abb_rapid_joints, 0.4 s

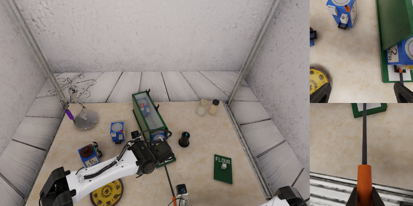R joints 98 69 47 -64 36 91, 70 -104 116, 58 14 -80, 14 -99 -8, 20. L joints -59 102 87 -66 -37 -76, 273 47 163, 58 20 -79, 33 -94 1, 94. Camera -75 5 863, 69 -4 -72, -4 -100 2
T_ROB_R: MoveAbsJ [98.4,69.1,46.5,-63.7,36.3,90.7], vmax, fine, tool0;
T_ROB_R: g_MoveTo 19.7;
T_ROB_L: MoveAbsJ [-59.2,102.1,87.1,-65.8,-36.9,-75.7], vmax, fine, tool0;
T_ROB_L: g_MoveTo 93.7;

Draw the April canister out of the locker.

T_ROB_R: MoveAbsJ [102.2,70.4,49.8,-72.3,33.7,96.7], vmax, fine, tool0;
T_ROB_R: g_MoveTo 0.0;
T_ROB_L: g_MoveTo 93.5;
